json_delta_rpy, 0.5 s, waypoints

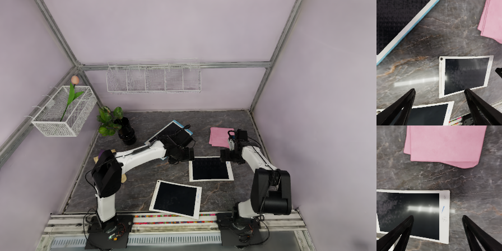R 305 -305 60, 30 13 -95, 0 -99 -14, 90. L 291 -49 95, 22 -27 -94, 1 -96 28, 90. Camera -112 -61 874, 64 -1 -77, -2 -100 0

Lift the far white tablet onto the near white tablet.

{"right": {"position": {"x": -30.1, "y": 8.0, "z": -4.1}, "rotation": {"roll": 5.3, "pitch": 16.1, "yaw": 4.1}}, "left": {"position": {"x": -15.8, "y": -50.5, "z": -32.4}, "rotation": {"roll": 1.9, "pitch": 11.9, "yaw": -2.8}}}
